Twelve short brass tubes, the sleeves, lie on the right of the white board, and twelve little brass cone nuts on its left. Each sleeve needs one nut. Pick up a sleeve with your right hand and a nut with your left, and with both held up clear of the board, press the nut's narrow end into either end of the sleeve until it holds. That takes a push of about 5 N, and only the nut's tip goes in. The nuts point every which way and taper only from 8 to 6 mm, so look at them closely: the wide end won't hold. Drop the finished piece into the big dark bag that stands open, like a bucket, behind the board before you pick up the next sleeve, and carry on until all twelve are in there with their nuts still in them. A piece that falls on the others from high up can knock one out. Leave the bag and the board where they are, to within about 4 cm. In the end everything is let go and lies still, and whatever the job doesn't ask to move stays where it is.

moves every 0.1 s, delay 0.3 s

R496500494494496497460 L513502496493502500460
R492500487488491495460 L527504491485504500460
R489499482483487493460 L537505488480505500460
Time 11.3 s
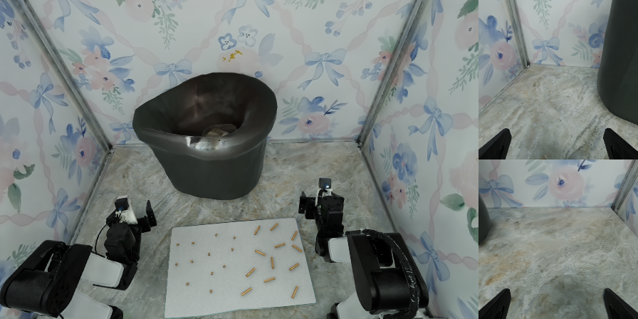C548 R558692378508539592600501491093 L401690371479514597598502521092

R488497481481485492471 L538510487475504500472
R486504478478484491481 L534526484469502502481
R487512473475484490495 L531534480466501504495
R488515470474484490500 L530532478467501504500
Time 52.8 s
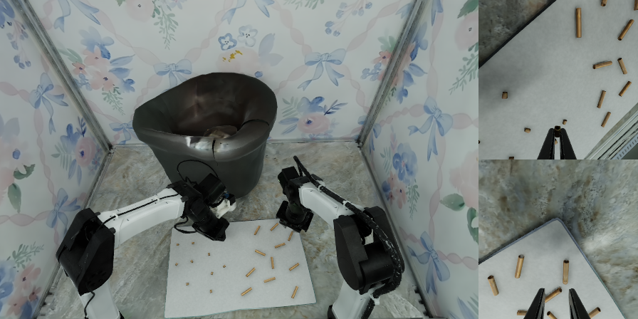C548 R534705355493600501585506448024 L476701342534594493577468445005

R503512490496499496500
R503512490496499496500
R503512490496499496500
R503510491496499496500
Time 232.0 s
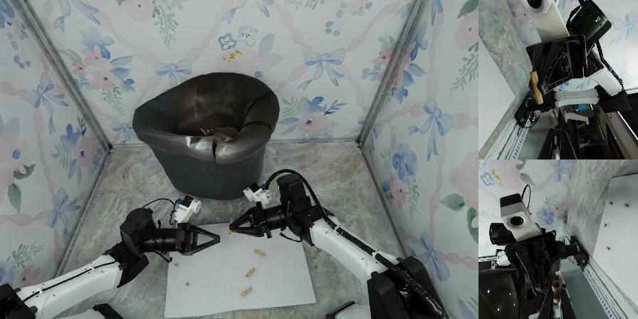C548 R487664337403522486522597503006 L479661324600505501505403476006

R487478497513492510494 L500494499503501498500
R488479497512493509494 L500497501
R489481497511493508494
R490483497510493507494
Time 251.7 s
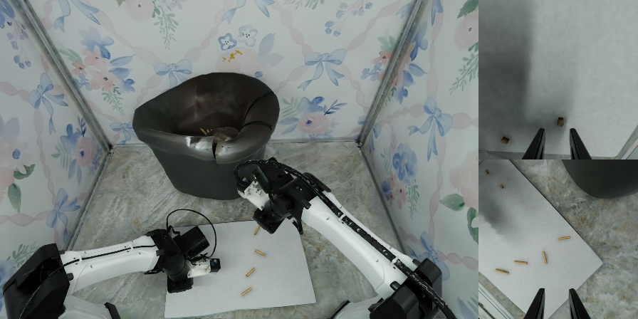C548 R507667344478594527566494575024 L447715315501600501519501402025

R497550490488491488500 L496505496
R498549490488492488500 L495505496
R499549490489492489500 L494505496
R500546490489493489500 L494505496
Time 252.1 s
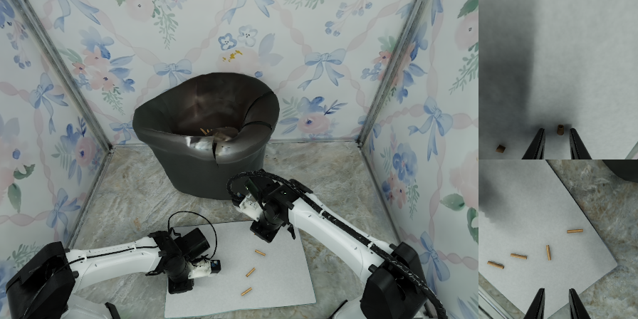C548 R506681341486598516560496580024 L447717315501600501518501402025

R501535490491494491500 L494504496
R501529492493495493500 L497503497
R503526491494496494500 L498501499
R504526490494497494500
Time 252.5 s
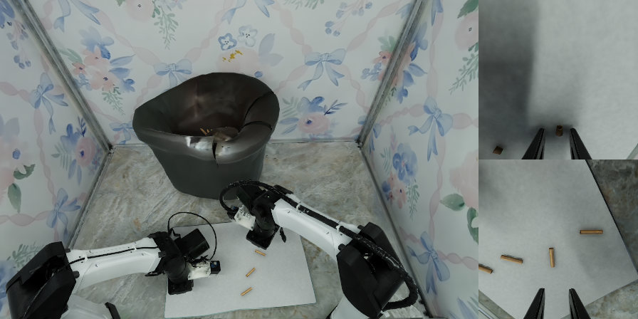C548 R504695341495600506554498584024 L447717315501600500518500402025

R505526490493497494500
R504522490494497495500
R504519490494497495500
R505517489494498495500
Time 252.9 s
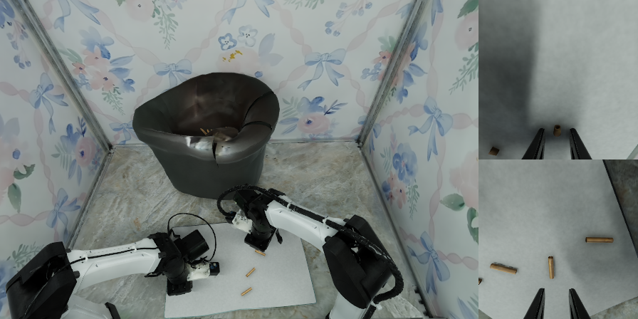C548 R503701341497600505552497586024 L446718314500600500517500402025

R505517489494498495500
R506518488493498495500
R506517487493498495500
R506514488494498495500
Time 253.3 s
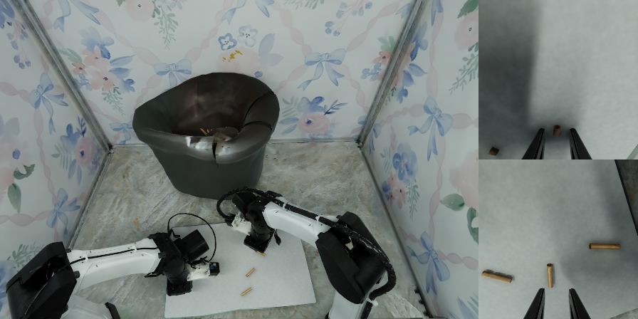C548 R503705342498600504551498586024 L446718314500600500517500402025

R506511487494498495500
R506509488494498496500
R506509487494498496500
R506509487494499495500
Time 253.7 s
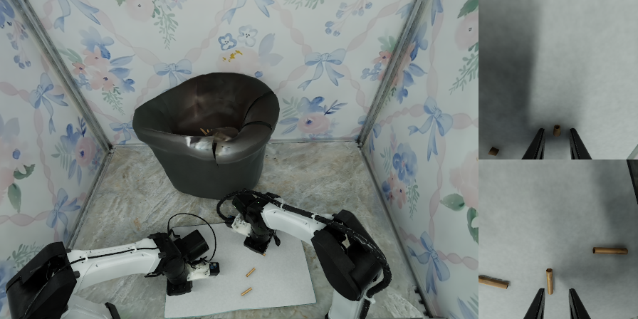C548 R503708342499600503550498586024 L446718314500600500517500402025

R506509487494499495500
R506508488494499496500
R506505490495500497500
R504502493497500498500
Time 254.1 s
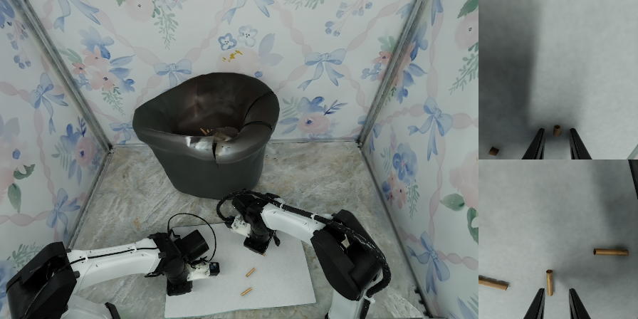C548 R503708341499600503549498587024 L446718314500600500517500402025

R502500497
hold
hold
hold
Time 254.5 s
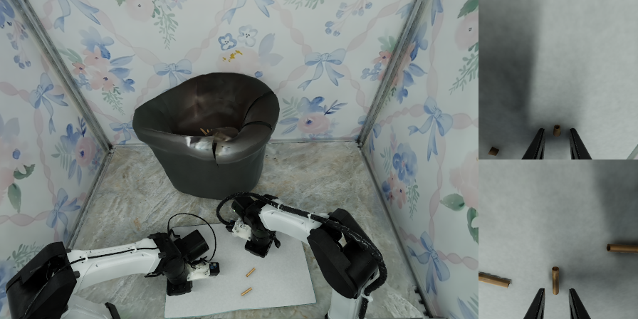C548 R504710339503600499549500587024 L446718314500600500517500402025

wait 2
R499503501
R499506501
R499508501
R498510501
R498510502
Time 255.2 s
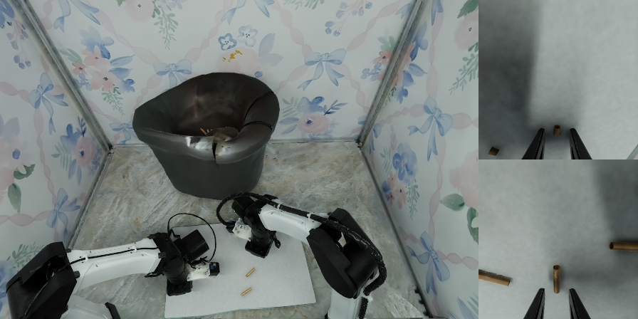C548 R504710338504600498549500587024 L446718314500600500517500402025

R497510503
R497507503
R497504503
R497502503
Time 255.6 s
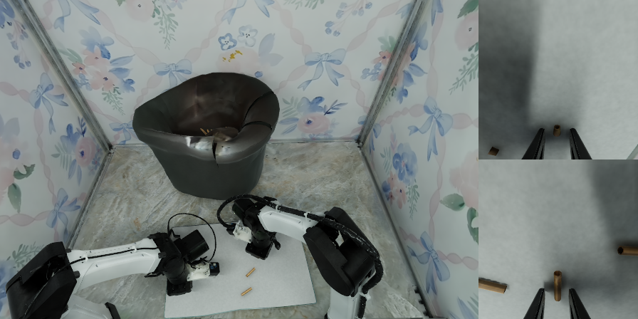C548 R505713338504600497549501587024 L446718314500600500517500402025

R498501502
R498501502
R499501501
hold
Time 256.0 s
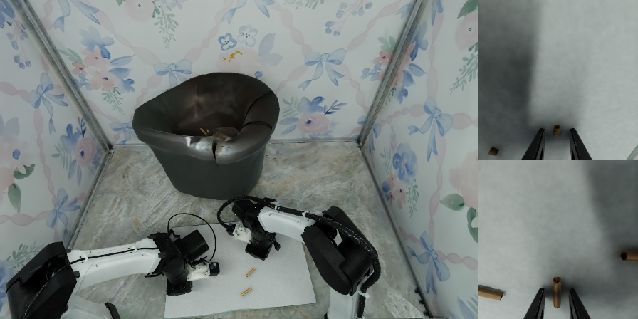C548 R504714338504600497549500587024 L446718314500600500517500402025

hold
hold
hold
R499500501501500501475 L500500500500501500482
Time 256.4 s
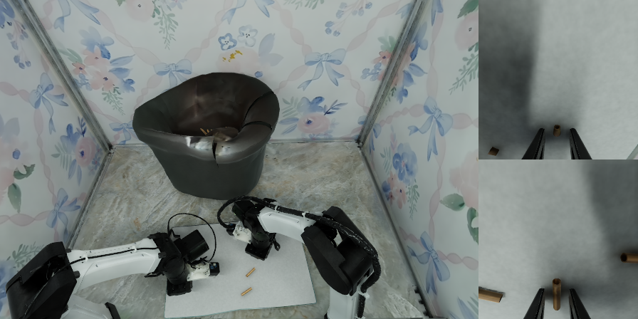C548 R504715338504600498549500587024 L446718314500600500517500402025

R499500501501500501475 L500500500500501500482
R500500500500500500491 L500500500500501500491
R500500500500500500494
R500500501500500500494
R500500500500500500494
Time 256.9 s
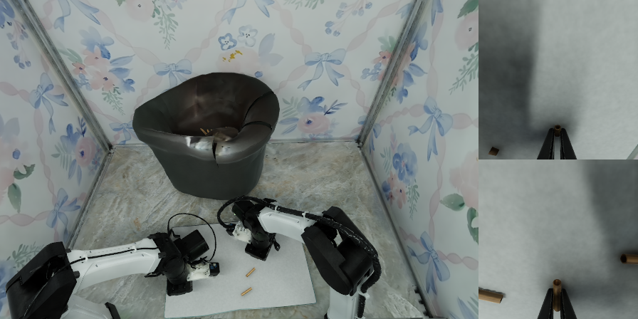C548 R504715338503600498549500587006 L446718314500600500517500401006

R497480500497503507494 L503482500496496494500
R495461499495506514494 L505464501493493488500
R492449498492509520494 L509454502489490483500
R489441500492511524494 L514453502487489480500
R486446498490510526494 L515462497484490480500
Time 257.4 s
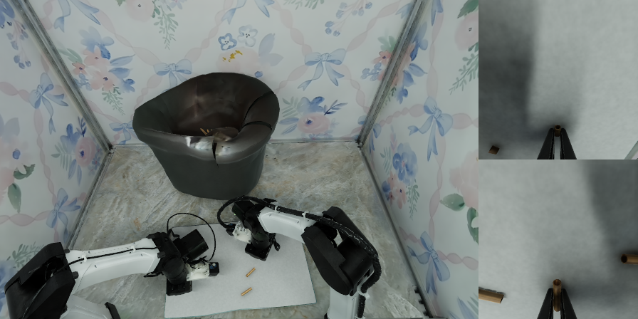C548 R504714338502600497549502587007 L446716314502600499518499402005

R486453492488510526494 L514468494482490479500
R486457491487510526494 L516468494482490478500
R484455492488510527494 L519466497483490476500
R482453494489510528494 L522465498484490475500
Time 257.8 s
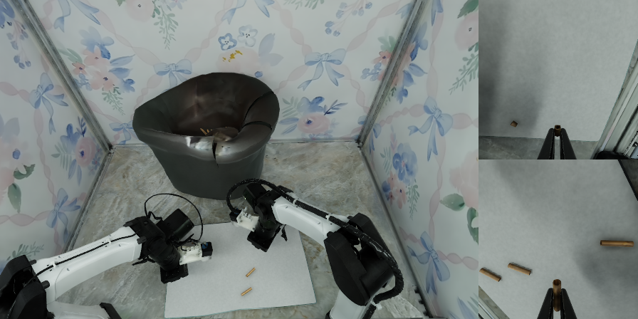C548 R502700339480598492555518581007 L448704317521598492530486406005

R481451496489510529494 L523465499485490475500
R480451497490511529494 L523464499485489475500
R480451498489511529494 L523463500485488474500
R480451498490511530494 L524462501485487474500
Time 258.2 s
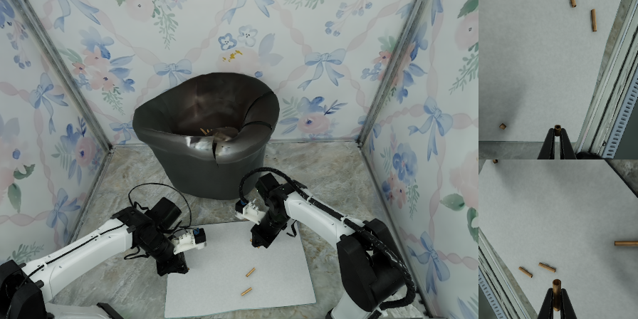C548 R501692338457589484556540572007 L451696317541590482536466413005

R480452499490511530494 L524462502485487474500
R480454499489510530494 L525462503485487473500
R480453501490510530494 L525463503484487473500
R480453502490510530494 L525465503484487473500
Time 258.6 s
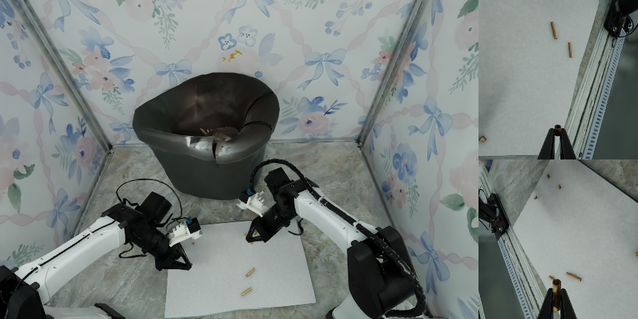C548 R497682337435574482552560561007 L455689317560577477537448423005

R480452503491511530494 L524466503484488473500
R480450505491511530494 L524465504485487473500
R479448507492511531494 L524464506485487473500
R478446507493510531494 L525462508486487473500
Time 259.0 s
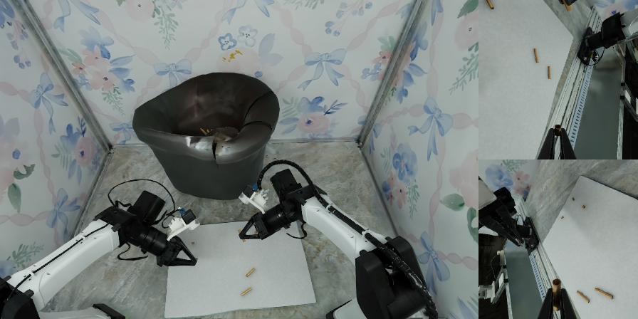C548 R493675336418554483541578547007 L461681317578559478534431436005

R476444505494509531494 L526459509486488473500
R472441501496508531494 L527457511487489472500
R469438498497509530494 L527453511488490472500
R478445500501507524494 L524454513491492476500
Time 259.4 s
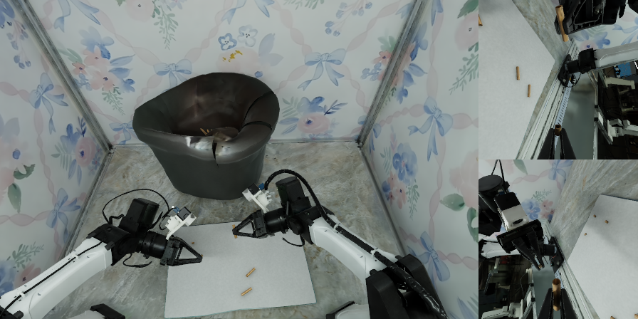C548 R489669337405531490527591531006 L466676317591538485527416452005

R489452505504506518494 L520456513495493480500
R498462509506506512494 L516461513499494484500
R501474508505504507494 L512471511499495488500
R502481506504503505494 L510478509499496490500
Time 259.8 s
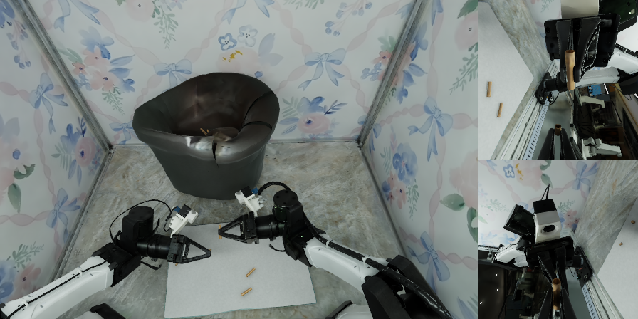C548 R480662333401510493509597522006 L473669318598517492514406468005

R502484505505503504494 L509482508499497491500
R501486504505502503494 L509484507500497492500
R501489502504501502494 L508485507500497493500
R501492502503501502494 L506486505501498494500
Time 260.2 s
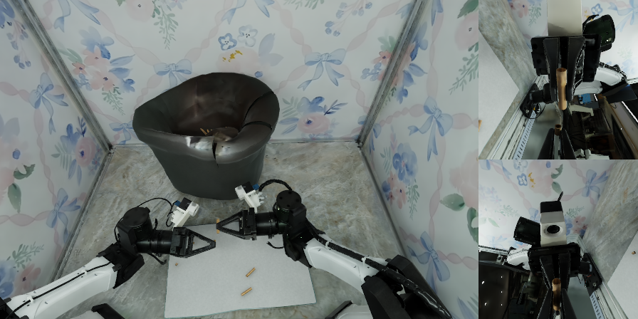C548 R480657334400504496503597522006 L477662321600508496506404471005

R500494502 L504489504502498495500
R500496502 L503492503502499496500
R500498502 L502493502502500497500
L502494501502500497500
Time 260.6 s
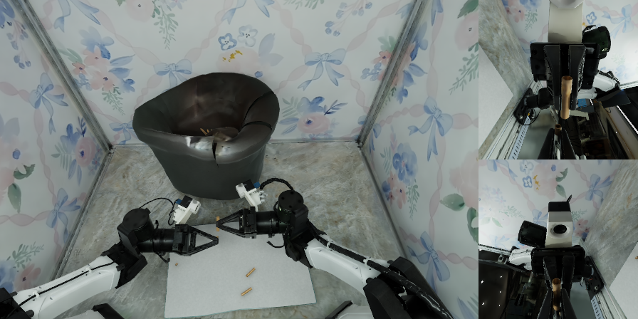C548 R480655335400502497501597525006 L478660322600504498503404473005

L502495501502500497500
L502495501
L501497501
L501498500
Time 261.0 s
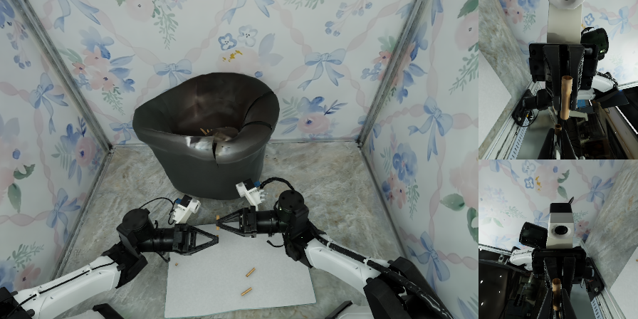C548 R480654335400502498501597526006 L478659322600502499502404473005

hold
hold
hold
hold
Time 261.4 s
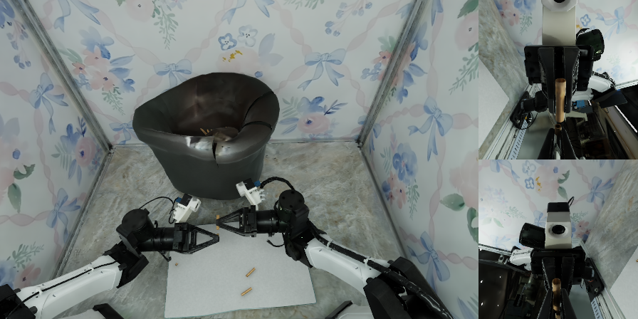C548 R480654335400502498501597526006 L479658323600500499500404471005

R500501497
R500502494
R500503493
R501503494
R501504495
R501506495
R501506495
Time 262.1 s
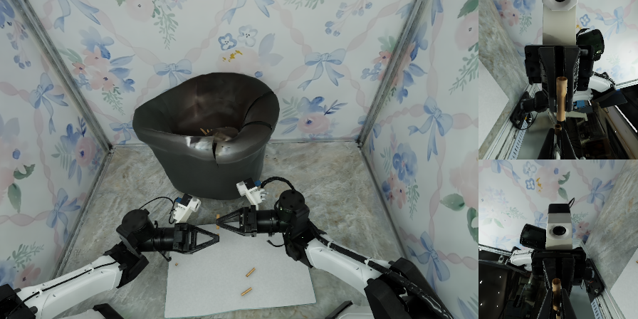C548 R480653335400501498501596527006 L479658323600500499499404471005

R501506495
R500506495
R500505496
R499503497
R499501498
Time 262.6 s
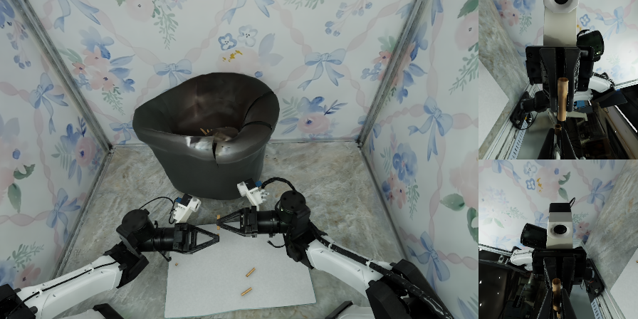C548 R481653335400501499501596527006 L479658323600500499499404471005

hold
hold
hold
R499505487498493498494 L498494513502494499500
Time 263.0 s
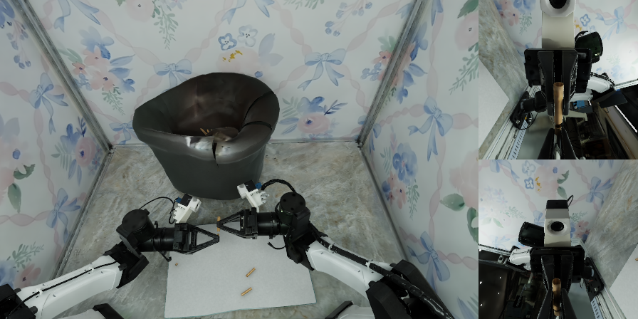C548 R481654334400502499501597526006 L479658322600500499500404472005

R498510474496486497494 L496488525504487497500
R498514463493480496494 L494482536506481496500
R499516453492475496494 L491476546507476494500
R500514456493477497494 L491477544507477494500
R500514457493477497494 L491477543507477494500
R500513457493477497494 L491476543507477494500
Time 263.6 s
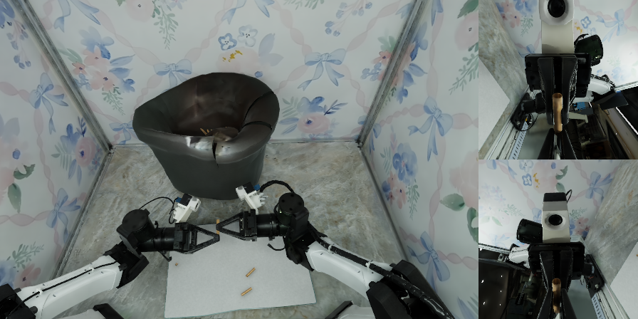C548 R480655333400503496502597524006 L479658323600500500500404472005

R500510466495482498494 L494481534506483496500
R499507474497487498494 L496485526505487497500
R499506480498490499494 L497488521504490497500
R500504484499492499494 L498489517503493498500
R500502488499494499494 L498491513503495498500
R500500491500495500494 L498491510503496499500
R500499494501497500494 L499492508502497499500
R500498497501498501494 L499494505502498499500
R500497500502500501494 L499495503501500499500
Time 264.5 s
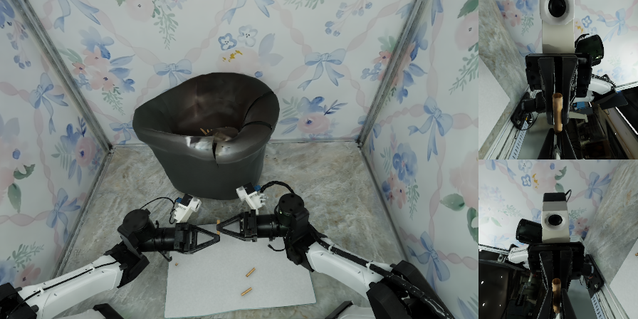C548 R480656333400503497502597524006 L479659323600501500500404472005

R501495502502501501494 L500496500501501500500
R501495504503502501494 L500497499501502500500
R501495502 L500497500
R501495502 L500496500
R501495502 L500496500
R501495502 L500496500
R501495502 L500497500
R500496502 L500497500
R500497502
R500497502
R500497502
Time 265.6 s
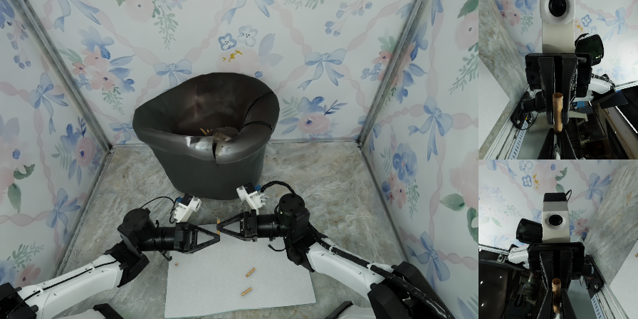C548 R480655333400503498502597525006 L479658323600501499500404472005

R500498502
R500498502
R500498502
R500498502
